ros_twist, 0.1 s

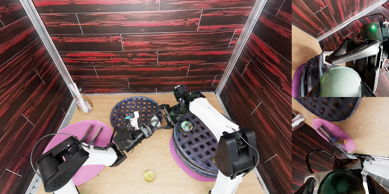R 334 -59 207, -5 79 -61, -75 -43 -50, 77. L 323 -50 211, 65 -75 11, -43 -24 87, 58. Camera -75 -27 796, 70 3 -71, 2 -100 -3

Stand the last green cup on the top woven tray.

right_twist: {linear: {x: 0.001, y: 0.002, z: 0.004}, angular: {x: 0.00, y: 0.00, z: 0.00}}
right_gripper: {position: 0.076}
left_twist: {linear: {x: 0.000, y: 0.000, z: 0.000}, angular: {x: 0.00, y: 0.00, z: 0.00}}
left_gripper: {position: 0.057}
